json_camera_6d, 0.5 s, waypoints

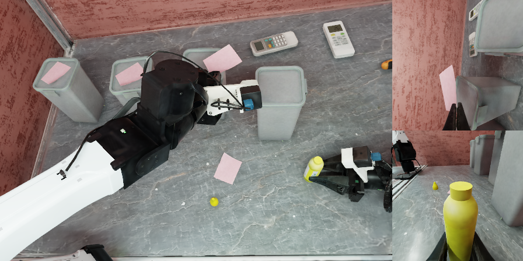R 265 93 659, -95 -4 30, 18 -88 44, 29. L 35 -103 567, 45 -57 69, 22 82 54, 1. Camera 697, -16 -46 -87
{"right": {"position": [0.265, 0.093, 0.659], "rotation": [-0.248, -0.476, -0.844, 0.179, -0.878, 0.443], "gripper": 0.029}, "left": {"position": [0.035, -0.103, 0.567], "rotation": [0.867, 0.090, -0.490, 0.218, 0.815, 0.536], "gripper": 0.001}}

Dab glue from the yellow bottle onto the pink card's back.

{"right": {"position": [0.267, 0.093, 0.659], "rotation": [-0.231, -0.483, -0.844, 0.162, -0.875, 0.457], "gripper": 0.014}, "left": {"position": [0.005, -0.123, 0.621], "rotation": [0.930, -0.020, -0.366, 0.231, 0.807, 0.544], "gripper": 0.000}}
